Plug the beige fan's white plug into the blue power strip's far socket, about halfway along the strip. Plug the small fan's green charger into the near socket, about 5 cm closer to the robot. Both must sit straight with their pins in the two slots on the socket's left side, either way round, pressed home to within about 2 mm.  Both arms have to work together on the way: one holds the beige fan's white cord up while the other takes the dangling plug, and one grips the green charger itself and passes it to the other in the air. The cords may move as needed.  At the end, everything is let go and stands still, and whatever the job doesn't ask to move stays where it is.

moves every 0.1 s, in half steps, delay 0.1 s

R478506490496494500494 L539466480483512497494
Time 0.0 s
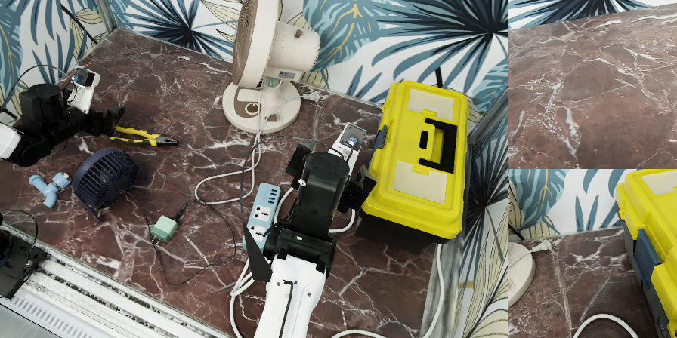C556 R537634348537533587589514456090 L407667412532538587590516460090

R456510480490486498494 L581432460464522494494
R439514470486482498491 L620408440454534494490
R431516467483478497494 L630420424446538498493
R430524466479478496491 L623492397440538518489
R434534464476480495493 L615542379439540534492
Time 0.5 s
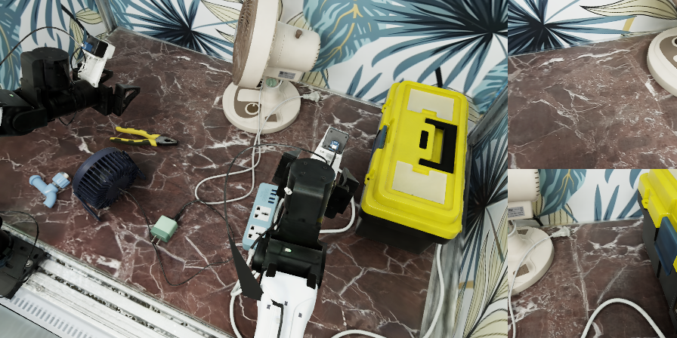C556 R526634344528537589593512466077 L431645404551547572580504440074

R435536463473480494490 L616556376445542540488
R439536462475482494493 L613550386453540541492
R441534461475484494491 L608560399462542543490
R441530461477484493493 L605572407468544545493
R443528460477484493490 L601592413471548548490
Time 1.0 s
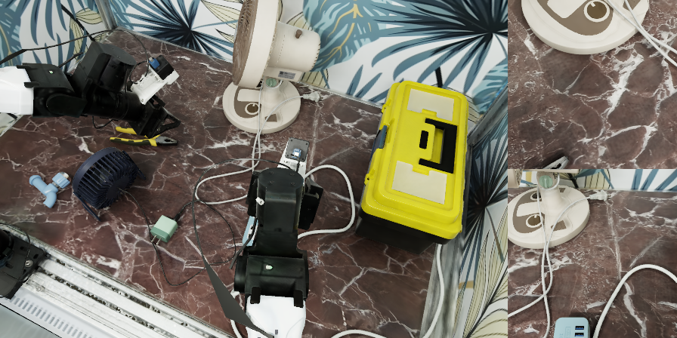C556 R511639338514547587598507481063 L458653383554575539558502418056

R447524460477486493493 L600598416474552549493
R447520460479486492491 L600596416476554548491
R448512462482486493494 L601592413477556547494
R472498475489494496500 L559562436482542534500
R494488487 L516536458488526523500
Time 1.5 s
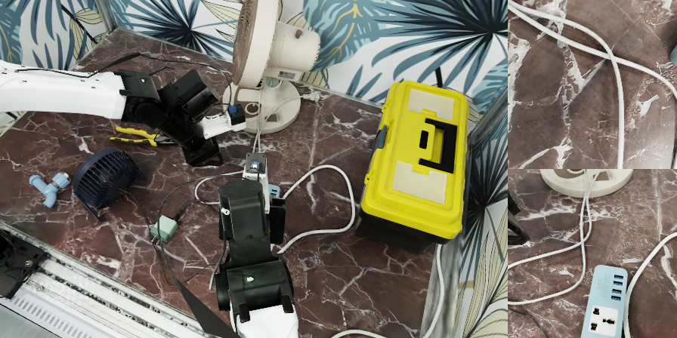C556 R497645331502559581600501497052 L483671369540590513528502404044

R507484497501506497500 L479514477491512515500
R509480500502506499500 L483500492495506509500
R508478503504506498500 L489496496496504506500
R508478503504506500500 L493494499
R505482502504504500500 L496494500
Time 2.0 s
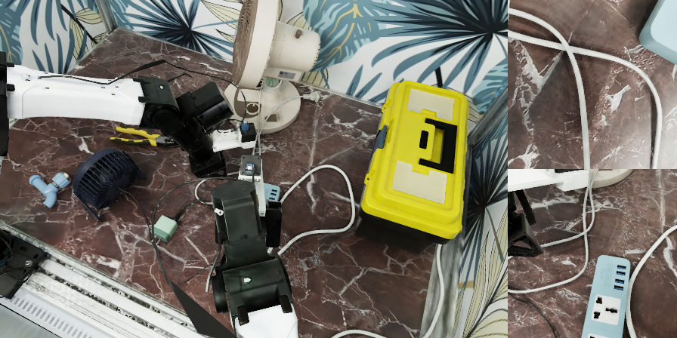C556 R498644330505560580600500494052 L481673366535593508522500403044

R503490501
R502496499 L496502502
hold
hold
hold
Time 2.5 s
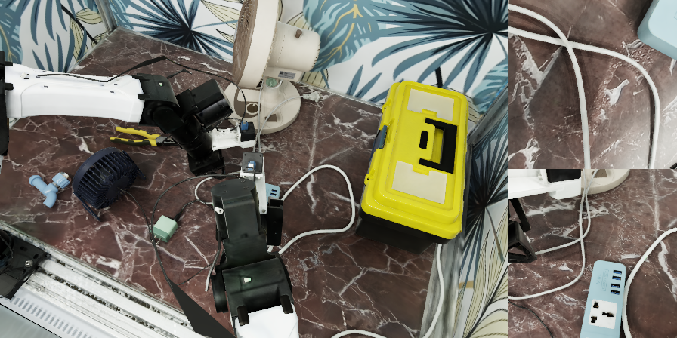C556 R498643330506559580600500493052 L480673366534594508522500402044

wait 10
L523534512497492508500
L543568522495484518500
L546588525494480525495
L525596517493480529495
L497568503495484524500
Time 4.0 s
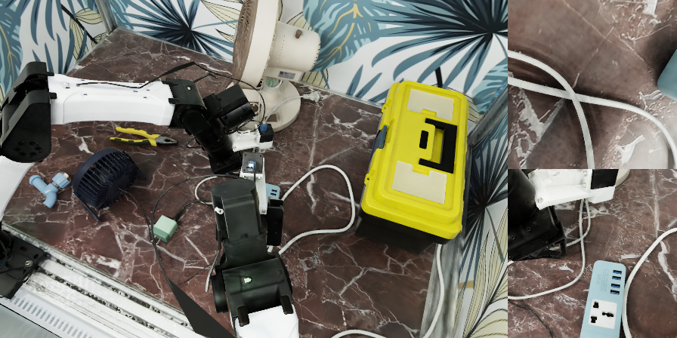C556 R498643330506559581600500493052 L490684370528596507528498404040

L486536498498490516500
L482520495500492511500
L488518497501496506500
L488518497501496506500
L488518497501496506500
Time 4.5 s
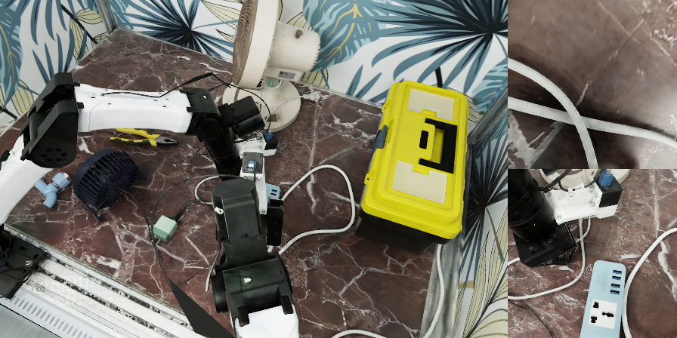C556 R498643330506559581600500493052 L490688371524597506531498405040

L489518496501498506460
L489518496501498506460
L489518494501498506483
L489516494502498505500
L489516496501498506500
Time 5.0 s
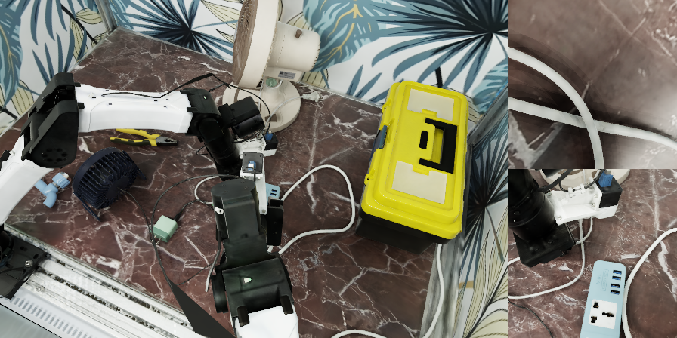C556 R498643330506559581600500493052 L490689371524597506532498405003

L489514496
L490482493505508498498
L491448491511520491498
L491416491519530483498
L499382492523538477498
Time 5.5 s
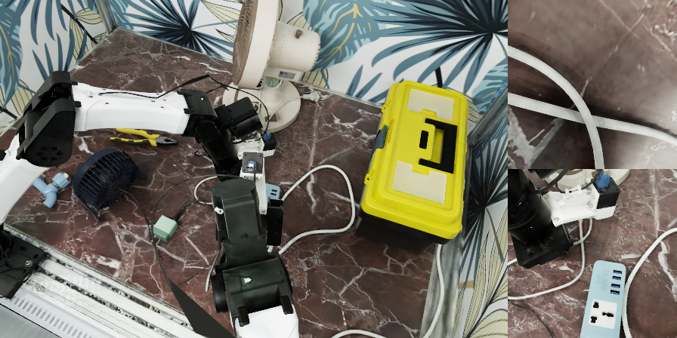C556 R498643330506559581600500493052 L487689370524597507528500404003

L511348500536548464498
L520326506547556453498
L517324508556562449498
L520326511560566447498
L522330514561566446498
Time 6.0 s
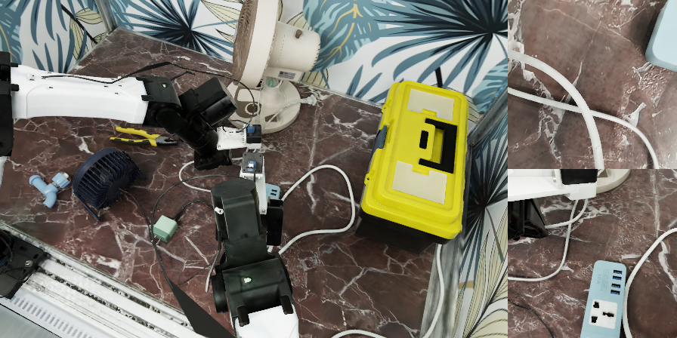C556 R498643330505559581600500493052 L485668369545588516499518402003

L523330518563566445498
L519326518562568444498
L516322517562568444498
L517316514566564442498
L517312508572558441498
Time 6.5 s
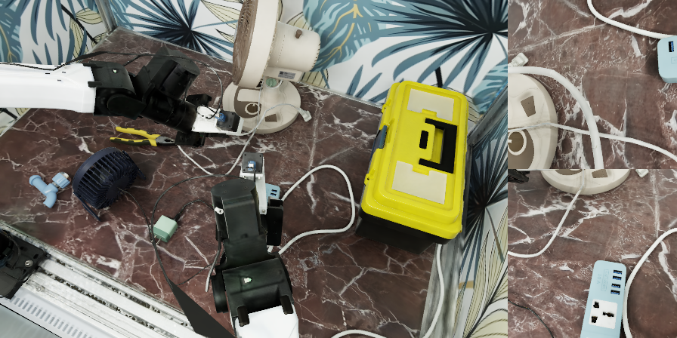C556 R498643330505559581600500493052 L485646374572567520475552418003

L517312503577552442498
L514308502581546442498
L511304506585540440498
L507300506587538439498
L502298505588536437498
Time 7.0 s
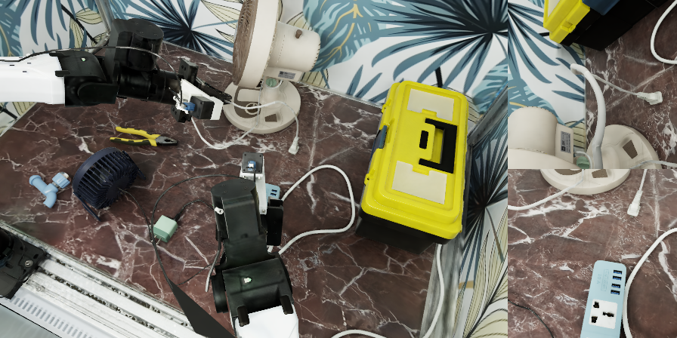C556 R498643330505559581600500493052 L488623377590537521476585453003

L500296504588536437498
L499302513590532438498
L503304523592528437498
L515312544597520437498
L526330558596514440498
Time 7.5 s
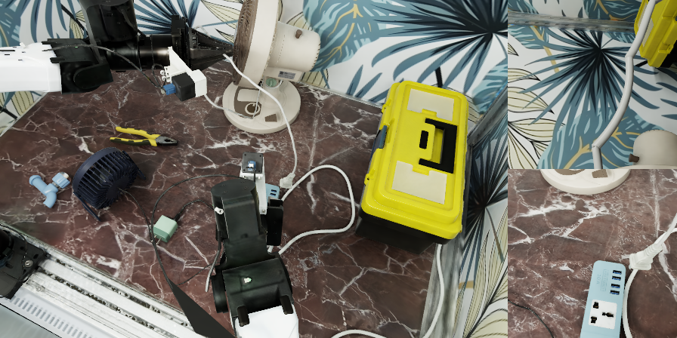C556 R498643330505559581600500493052 L491598385599500515500600499003

L514376537572510455498
L499406507550508469498
L485422481531506477498
L485424476524506480498
L485430481519504483498
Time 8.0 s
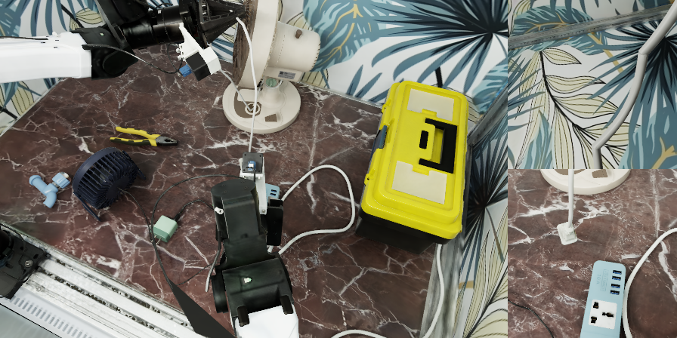C556 R498643330505559581600500493052 L494591392598484510513596523003

L486436482517504484498
L486442484514502487498
L488456488509502490498
L490470491504500494498
L490478493
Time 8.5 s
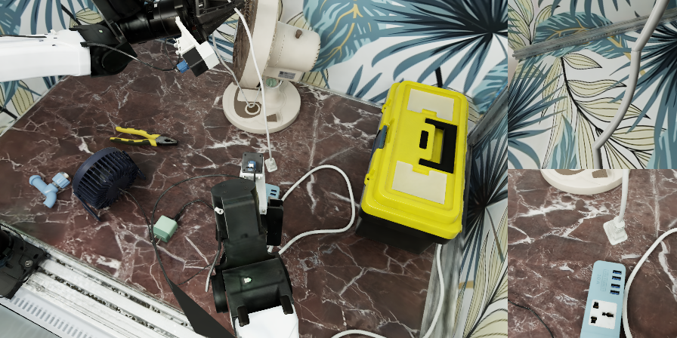C556 R498643330505559581600500493052 L494585391597478506519594529003

L491482495
L495488498
L498496501
L501504502
L502506504
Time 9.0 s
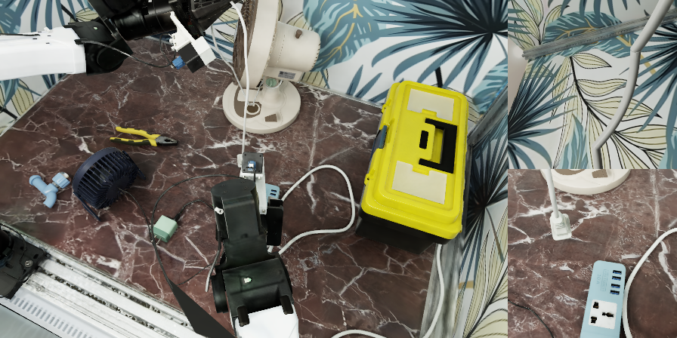C556 R498643330505559581600500493052 L493582390597476506521593530003

L502506504
L502506504
L502506504
L502506504
L502506504
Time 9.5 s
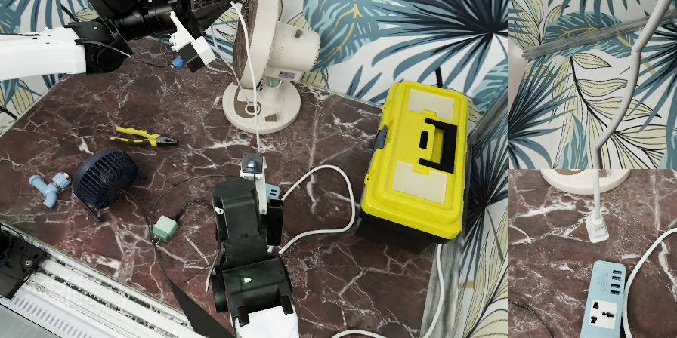C556 R498643330505559581600500493052 L493582390597476506521593530003

L502506504
L502506504
L502506504
L501506502
L501506502
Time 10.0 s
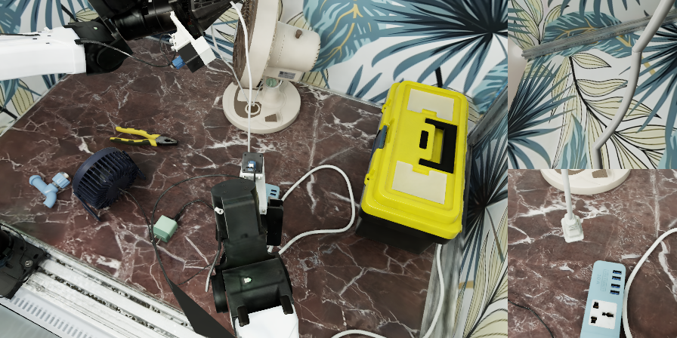C556 R498643330505559581600500493052 L493582390597476506521593530003

L501504502
L503504501
L503504501
hold
hold
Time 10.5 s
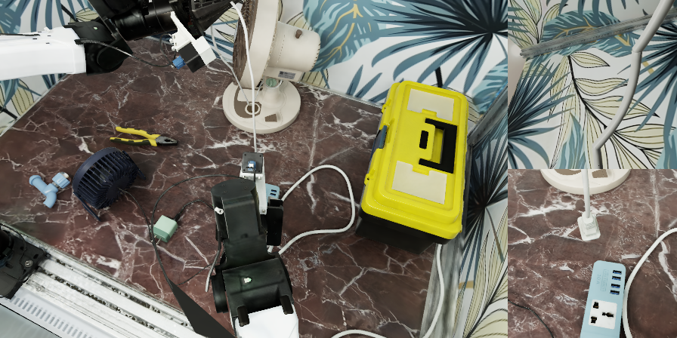C556 R498643330505559581600500493052 L493582390597477507521593529003

hold
hold
hold
hold
hold
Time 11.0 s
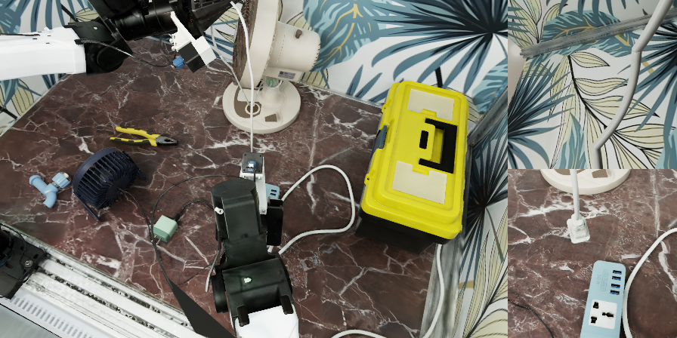C556 R498643330505559581600500493052 L493582390597477507521593529003

hold
hold
hold
hold
hold
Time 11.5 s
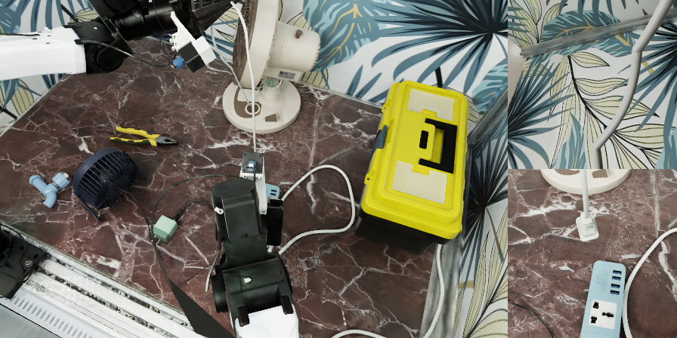C556 R498643330505559581600500493052 L493582390597477507521593529003

hold
hold
hold
hold
hold
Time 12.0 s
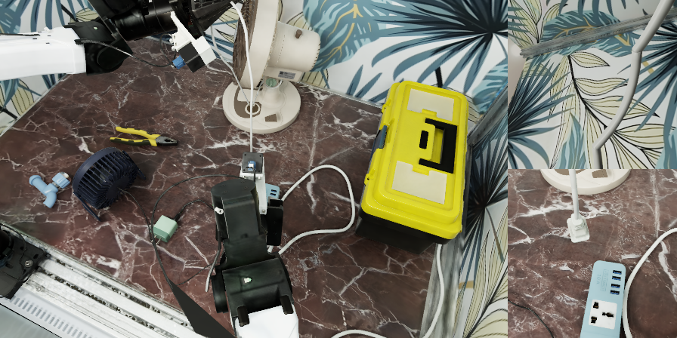C556 R498643330505559581600500493052 L493583390597477507520593529003

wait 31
R500512520510492509500
R502526539519482518500
R501538552527474525495
R488534560533464529495
R474518569538456531495
R468508571542452531500
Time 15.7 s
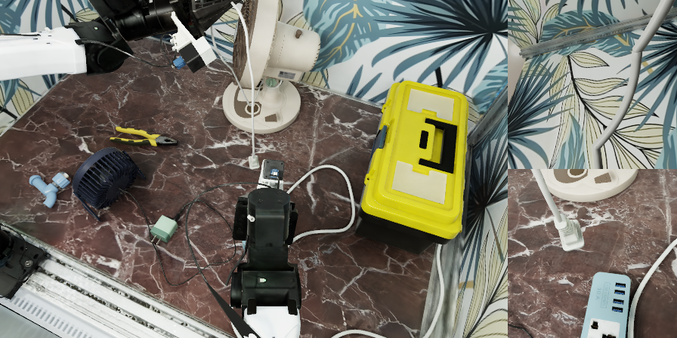C556 R503654338493551586599516499047 L493583390597477507520593529003

R470498570549452531500
R471490568553452531500
R473472547547464521500
R474448529542474512500
R478436514537482503500
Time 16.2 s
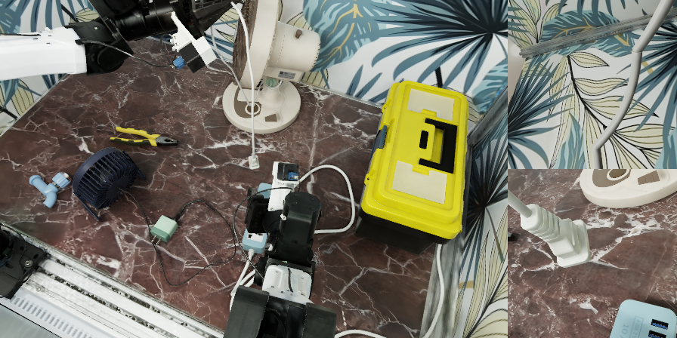C556 R502661348469534589593531521046 L493583390597477507520593529003

R485458505522488501500
R488486497507492501500
R491500495
R493504494
R498504495
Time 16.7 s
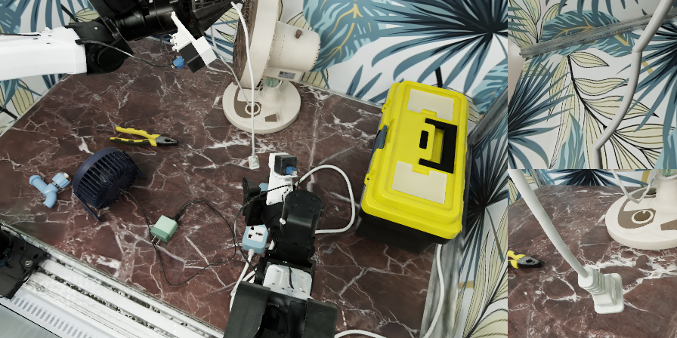C556 R500655349464525590591529529046 L493583390597477507520593529003

R498504496
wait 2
R502504499
R502504499
R500504500
hold
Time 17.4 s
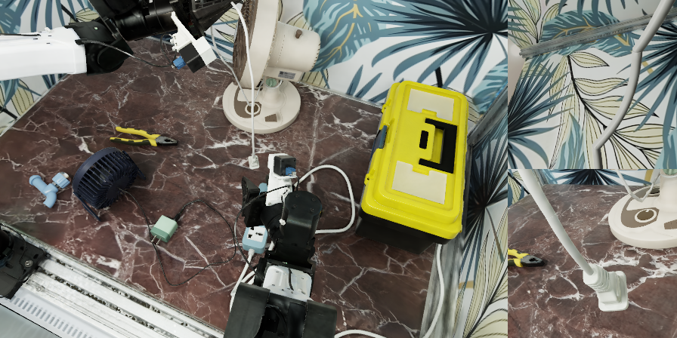C556 R499656349463525590591529529046 L493583390597477507520593529003

hold
hold
hold
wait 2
R497502519503504492493
R495506533504506485493
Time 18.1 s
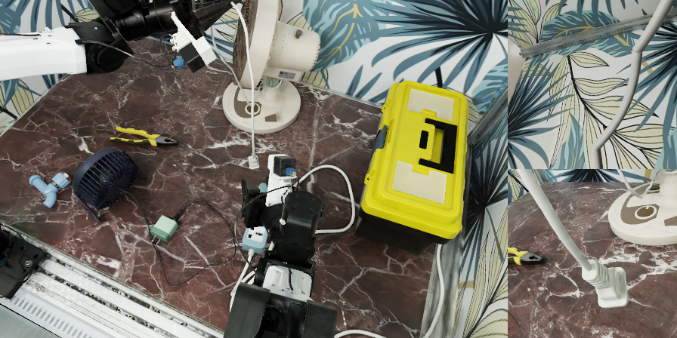C556 R499656349463526589591530529043 L493583390597477507520593529003

R494506544505508482500
R502496539508508483500
R507482541511508486500
R506478539511506491500
R502480539509504491500
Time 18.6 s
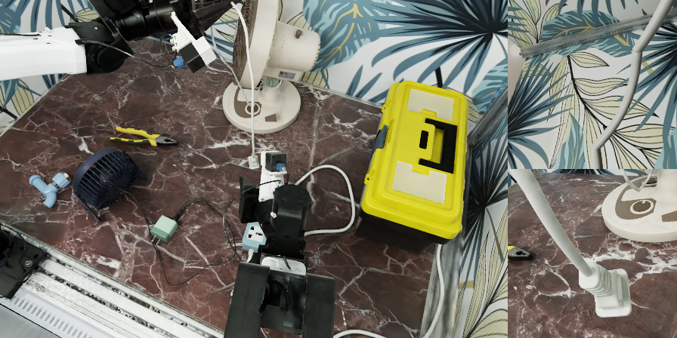C556 R497659353468530590593525526040 L493583390597477507520593529003

R501482532509502491500
R500482529508502494500
R500484530508502494500
R499482531506500495500
R499482531506500495500
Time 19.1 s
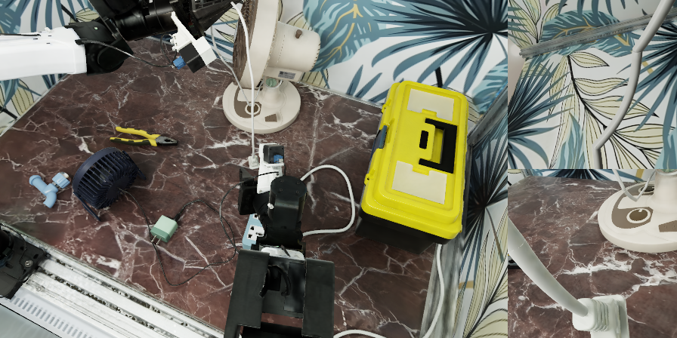C556 R497658357469529590594523525040 L493583390597477507520593529003

R500484524507500497500
R498494516
R499496512
R499492512
R499490512505500496461
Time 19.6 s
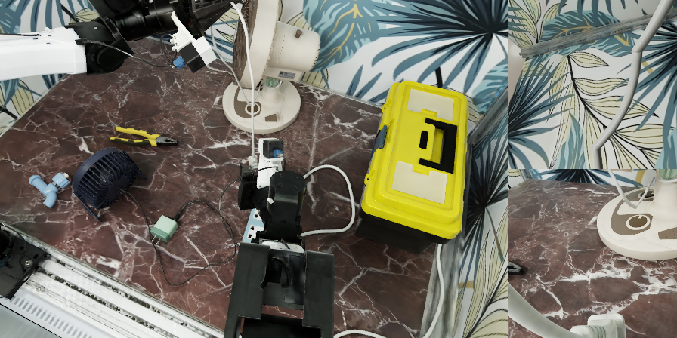C556 R497658359469529591594522525040 L493583390597477507520593529003

R499490512505500496461
R500490511505500498483
R501492508504500498489
R502496504502500499489
R502496504502500499489
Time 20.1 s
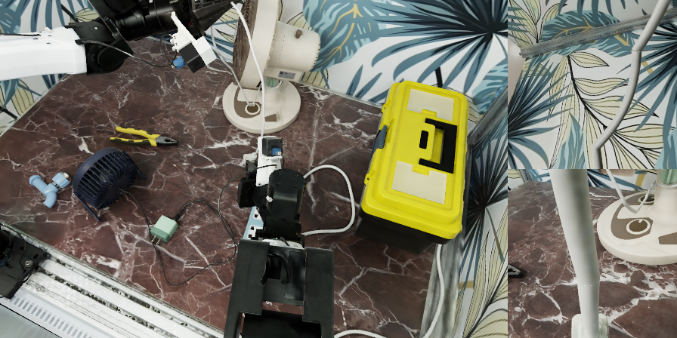C556 R497657360469528591594521526012 L493583390597477507520593529003

hold
hold
hold
hold
R503508488492510497490 L486542482495508513498
R504518474485518491490 L474582466490516526498
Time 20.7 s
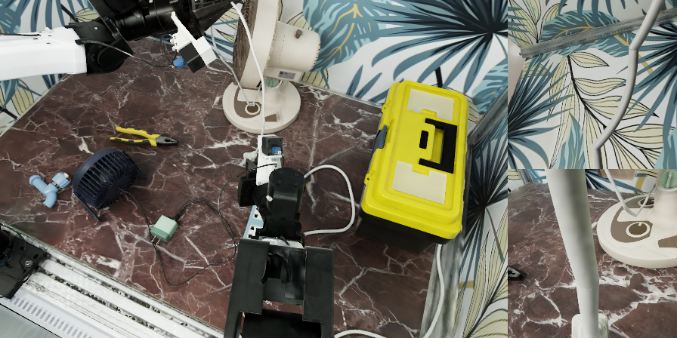C556 R497657360470528591595520525012 L493583390597477507520594529003

R505526463478526490490 L461622447487524539498
R509536452473530488490 L450626437485528544498
R516552447466534489490 L445618430484530542498
R521562445462538488490 L445618426484532542498
R522566442462538488490 L446628423483534545498
